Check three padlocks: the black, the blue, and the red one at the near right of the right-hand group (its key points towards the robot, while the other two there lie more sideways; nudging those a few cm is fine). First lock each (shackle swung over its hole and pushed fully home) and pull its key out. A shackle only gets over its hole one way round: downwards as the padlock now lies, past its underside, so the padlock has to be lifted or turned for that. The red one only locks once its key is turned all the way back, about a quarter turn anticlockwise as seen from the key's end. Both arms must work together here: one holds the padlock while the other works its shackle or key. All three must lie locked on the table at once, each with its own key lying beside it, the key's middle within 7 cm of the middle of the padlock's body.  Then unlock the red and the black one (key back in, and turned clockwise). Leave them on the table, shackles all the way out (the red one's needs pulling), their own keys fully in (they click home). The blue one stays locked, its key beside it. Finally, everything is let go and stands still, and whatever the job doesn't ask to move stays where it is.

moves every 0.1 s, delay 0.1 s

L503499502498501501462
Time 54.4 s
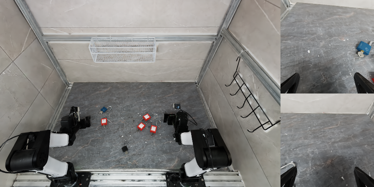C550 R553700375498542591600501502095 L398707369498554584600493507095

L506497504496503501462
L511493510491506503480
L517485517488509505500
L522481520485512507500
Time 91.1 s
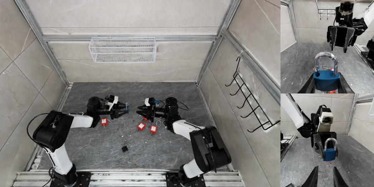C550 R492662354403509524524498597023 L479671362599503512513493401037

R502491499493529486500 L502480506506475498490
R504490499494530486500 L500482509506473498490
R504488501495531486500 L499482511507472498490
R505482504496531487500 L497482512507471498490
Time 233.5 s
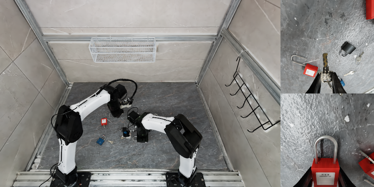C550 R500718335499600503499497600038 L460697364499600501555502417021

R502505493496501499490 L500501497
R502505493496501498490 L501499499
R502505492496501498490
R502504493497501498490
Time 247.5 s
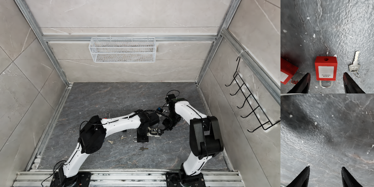C550 R545706350500600500570500571052 L501714335501600502502502400058

L497523500499502502500
L496523500498502503500
L496520500498502503500
L496518500498502503500
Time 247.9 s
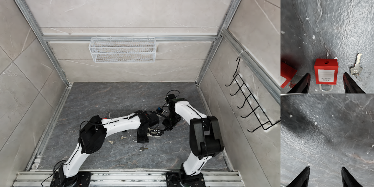C550 R545706350500600500570500571052 L502715335502600502502502400058

L495518499498501503500
L495518499498501504500
L495518499498501504500
L495517499498501504500
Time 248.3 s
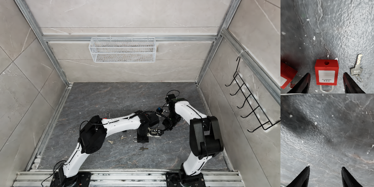C550 R545706350500600500570500571052 L502716335502600502501502400058

L495515499498501503500
L497509499
L499503500
hold
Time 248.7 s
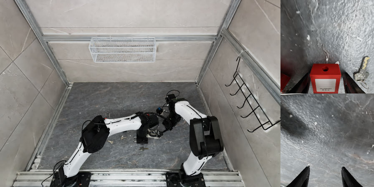C550 R545706350500600500570500571052 L500720335499600500501500400058

hold
L500500500500500500460
L500500500500500500460
L500500500500500500460
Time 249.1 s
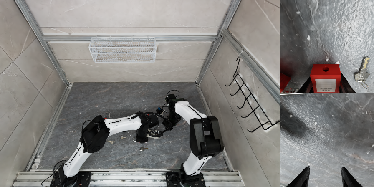C550 R545706350500600500570500571052 L500720335499600500500500400037

L500500500500500500463
L500499500500500500463
L500500499500500500463
L500499500
hold
L500500500
L500500499
L500492499
L500485500
L500470500500500499490
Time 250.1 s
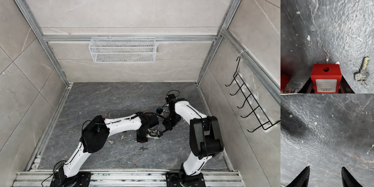C550 R545706350500600500570500571052 L500720334499600500500500400037

L500456501500500497490
L500454502501500496490
L496453506501500488490
L494450509501500480490
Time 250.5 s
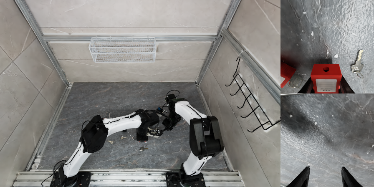C550 R545706350500600500570500571052 L499714335499600499500499400037

L493451513501500473490
L497455516502501469490
L503461517503502466490
L507464515503503465490
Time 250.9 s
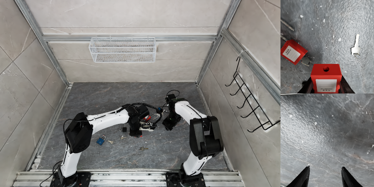C550 R545706350500600500570500571052 L492705339519598498504498400037

R495499497500498500491 L510463515504504464490
R490498494500495500491 L511459517505504463490
R479496486500490500495 L511456518506504463490
R470493479500485500500 L511455517506504463490
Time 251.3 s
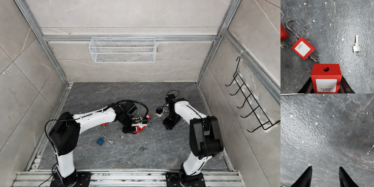C550 R543706350500600500568500573043 L488702344544590498505495400038

R464492473501482500500 L511455516507505464490
R464490470501481500500 L510455514507505465490
R471491475501484500500 L511457511507506470490
R472494475501483500500 L510455510507506470490
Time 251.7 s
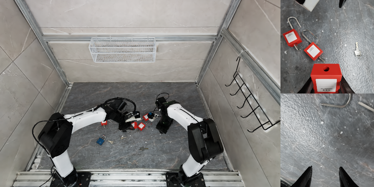C550 R530704342500600500552500585043 L486698348564577499506494400038

R471498474501482500500 L509454510508505469490
R474498476501484500500 L507456508508505472490
R471500476501483500500 L506455509508505472490
R470502477501483500500 L506452511508505471490
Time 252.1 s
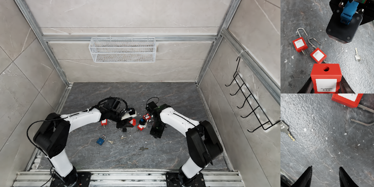C550 R521704335500600499537501593043 L485694351577563500505494400038

R474503479501484500500 L505454508507504472490
R472507478501483501500 L502454508507504472490
R472511479501483501500 L502453507507504471490
R472513480501484500500 L502453507508505473490
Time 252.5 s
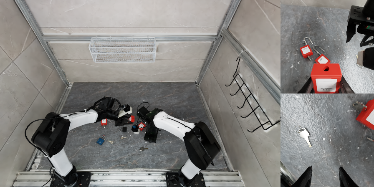C550 R511705328500600500520500598043 L484690355588547502505493400038

R473514482501485500500 L501453507508505474490
R478514485501488500500 L501456505508505475490
R482512489501489501500 L500462503507505477490
R485510491501491501500 L500468502506505481490
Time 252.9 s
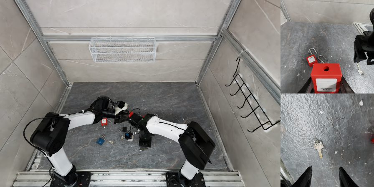C550 R503708323500600500506500600043 L482684358596529504506495400038

R490508493501493500500 L501472501506505485490
R491508493501494500500 L500472501506505485490
R492507494501494500500 L499474500506505485490
R492507494501494500500 L497476501506504485490
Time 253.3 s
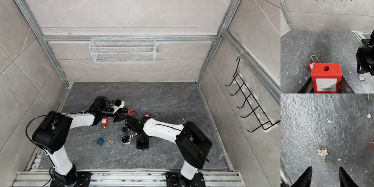C550 R500709321499600500501500600043 L482680360598518503504495400038

R493507495501494500500 L497476501506504485490
R495505496501495500500 L496474500507504485490
R497504498501496500500 L496473500507504486490
R498503499 L497475498507503489490
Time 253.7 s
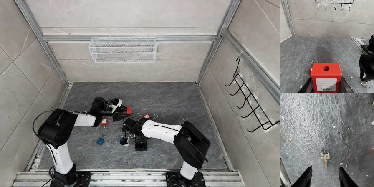C550 R498710320499600500498500600043 L481679362600508503504493400038

R499503499 L498477496507503492490
R499503499 L499481494507503495490
R499503499 L500485494506503496490
R499503499 L499488495505502497490
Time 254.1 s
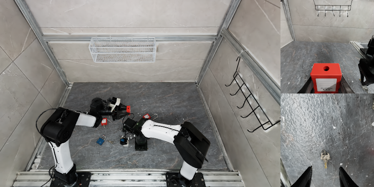C550 R498710320499600500497500600043 L481676362600503503503495400038

R501503499 L499489496505502497490
R502502499 L499491496504502498490
R502501499 L500493498504501499490
L500495499
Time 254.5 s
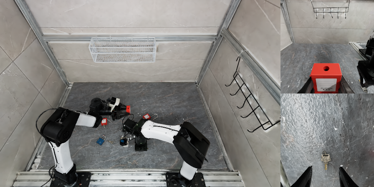C550 R498711320499600500495500600043 L481674361600501501501498400038

L500496500
L500496500
L500496500
L500496500
L500496500
L500496500
L500497500
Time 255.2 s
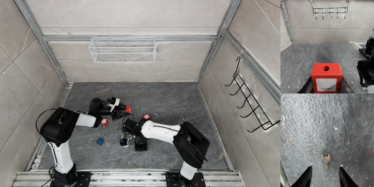C550 R498711319499600500495500600043 L481674361600501501501499400038

hold
hold
L500502501
hold
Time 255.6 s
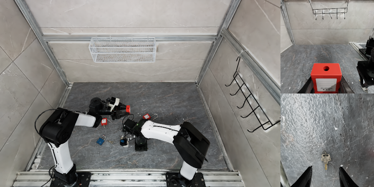C550 R498711319499600500495500600043 L481673361600501501501500400038

hold
hold
R502505501
R505510502500499500500
R504514502
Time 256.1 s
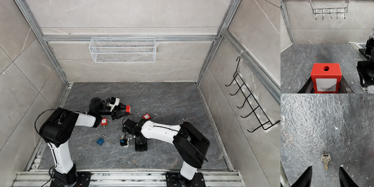C550 R499712319500600500495500600043 L481673361600501501501499400038

R501514504
R498512505
R498512505
R499510505
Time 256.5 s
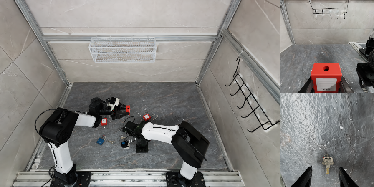C550 R499716319499600500494500600043 L481673361600501501501499400038

R499510504
R499510504
R499510504
R499507504
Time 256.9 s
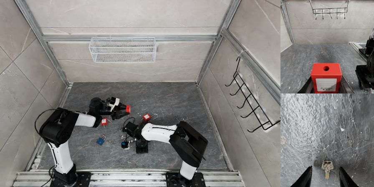C550 R499718319499600500494500600043 L481673361600501501501499400038

R499505504
R500503504
R500503503
R501503503
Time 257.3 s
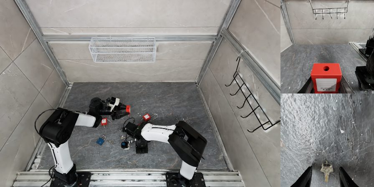C550 R499718319499600501494499600043 L481673361600501501501499400038

R501503503
R501503502
hold
hold
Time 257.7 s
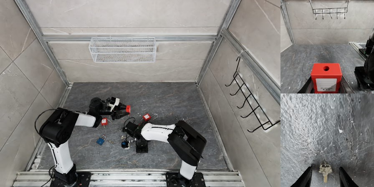C550 R499719320499600500494500600043 L481673361600501501501499400038

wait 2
R500502499
R500506499
R500507499
R499507499
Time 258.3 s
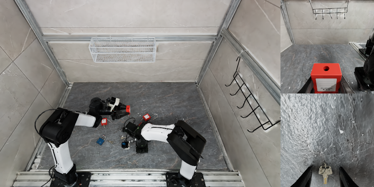C550 R499720319499600500494500600043 L481673361600501501501499400038

R499504499
R500502499
R500501499499499500493
R500499499499499500493
R500499499499499500486
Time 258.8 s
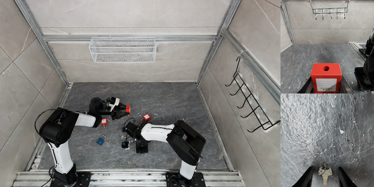C550 R499720320499600501493499600037 L481673361600501501501499400038

R500499499499500500486
R500499500500500500486
R499499500500500500486
R499499499500500500487
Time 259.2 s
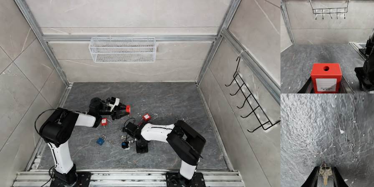C550 R499720320499600501493499600022 L481673361600501501501499400038

R499499500500500500487
R499499500500500500493
R499499499500500500493
R499499500500500500493
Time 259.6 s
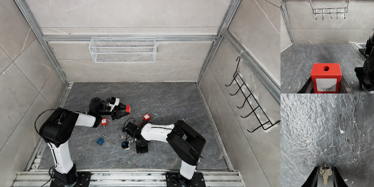C550 R499720320499600501493499600022 L481673361600501501501499400038

hold
R500500500
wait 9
R500492500
R500484500 L500501500
R499470502500500502490
R497457505501500506490
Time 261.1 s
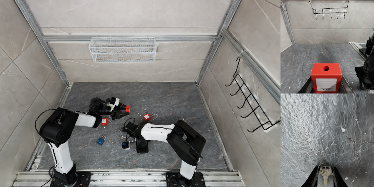C550 R500719319501600499493501600022 L481674361600501501501499400038

R497454505501500507490
R496453511500500515490
R495456514499499520490
R494458518498499525490
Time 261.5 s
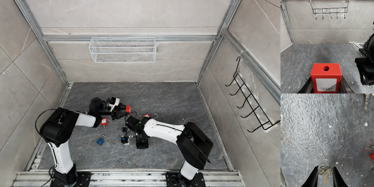C550 R500707324491600501496499600022 L481674361600501501501499400038

R489457519499497529490
R484456520500496532490
R482455520501495533490
R479453522502495534490
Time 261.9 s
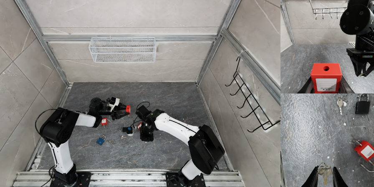C550 R501698330469595498500502600022 L481674361600501501501499400038

R477450523503495535490
R477449523504495536490
R478447523504495537490
R479445523505495537490
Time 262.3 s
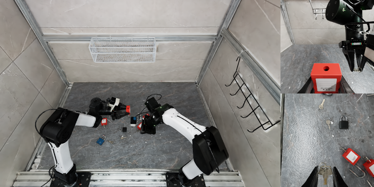C550 R499689338445583497501504600022 L481674361600501501501499400038

R479442524506495537490
R479442523506495537490
R480444523506495537490
R481445523505495536490
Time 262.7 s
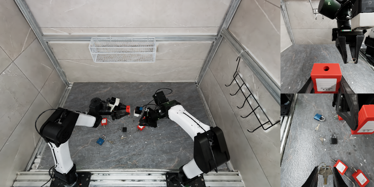C550 R496678345423564500501502600022 L481674361600501501501499400038

R483446524504496536490
R484445524504496536490
R486443524504496536490
R487444522504496536490
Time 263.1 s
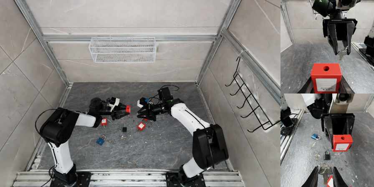C550 R493666354408539502502501600022 L481674361600501501501499400038

R488448519503495535490
R492460511502495526490
R486465507504495520490
R482469504506495515490
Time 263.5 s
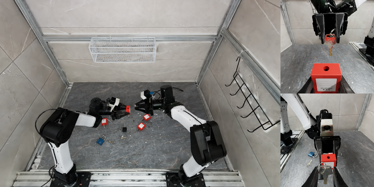C550 R490659360401515502503504600022 L481674361600501501501499400038

R479476501506496513490
R480481499505497510490
R484484498504498509490
R488485500505499507490
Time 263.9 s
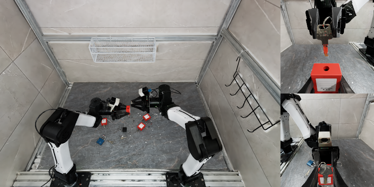C550 R484656361400506500500504600022 L481674361600501501501499400038

R490488500505500505490
R490492499505500503490
R490492499505500503490
R490493500505501503490
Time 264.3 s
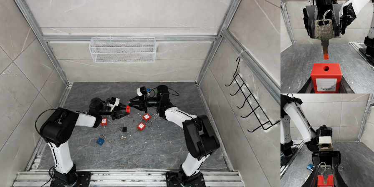C550 R481655361400504499499504600022 L481674361600501501501499400038

R492492501505501503490
R495491501505501502490
R498490500505501502490
R499489501505501502490
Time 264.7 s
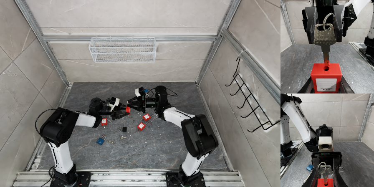C550 R479656361400504499499504600022 L481674361600501501501499400038

R499489500505500502490
R498489500505500502490
R499490500505500502490
R499490500505500502490
R499491500504500502490
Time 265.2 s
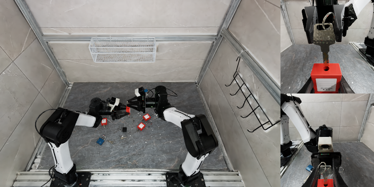C550 R479655361400503499499503600022 L481674361600501501501499400038

R499492500503500502490
R500494500
R500497500
hold
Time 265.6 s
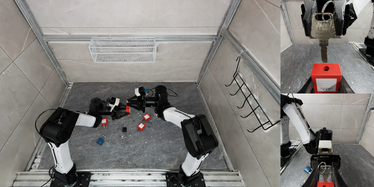C550 R479653361400502499499499600022 L481674361600501501501499400038

hold
hold
hold
R502503499500499500490
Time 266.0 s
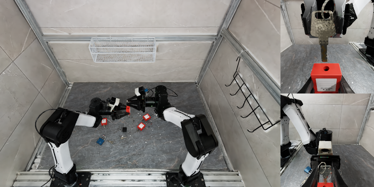C550 R479653361400502499499500600022 L481674361600501501501499400038

R504507497501498500490
R504508497
R503510497
R502513497
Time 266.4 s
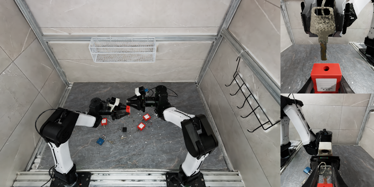C550 R479652361400501499499497600022 L481674361600501501501499400038

R502515497
R502517497498498498490
R502519497497498498490
R502521497497498498490
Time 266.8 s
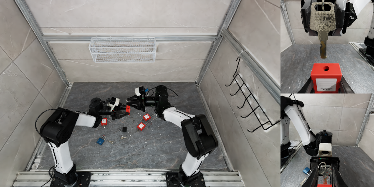C550 R479652361400500499499496600022 L481674361600501501501499400038

R502522497497498498490
R502523497497498498490
R502523498497499498490
R502523498497499498490
R502523498497499498490
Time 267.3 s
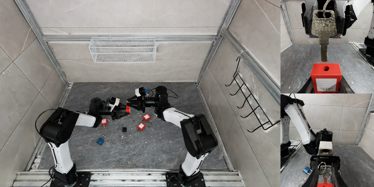C550 R479653361400500499499496600022 L481674361600501501501499400038

R501523498497499498490
R501523498497499498490
R502522498497499498490
R502522498497498498490
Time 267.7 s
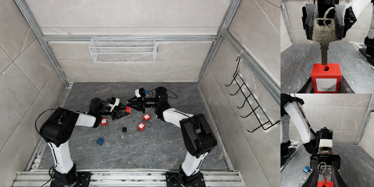C550 R479655361400500499499496600022 L481674361600501501501499400038

R502521498497498498490
R501520498497498498490
R502518497497499498490
R502517497498499498490
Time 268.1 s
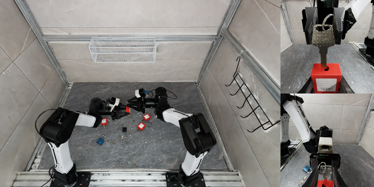C550 R479656361400501499499497600022 L481674361600501501501499400038

R502517497498499498490
R502517497498499498490
R502515498497499499490
R501511499
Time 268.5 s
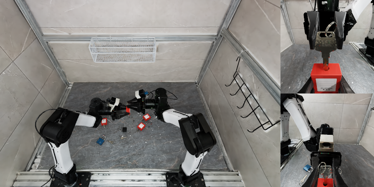C550 R479659360400501499498498600022 L481674361600501501501499400038

R501506499
R500503499
R500503499
R500502499
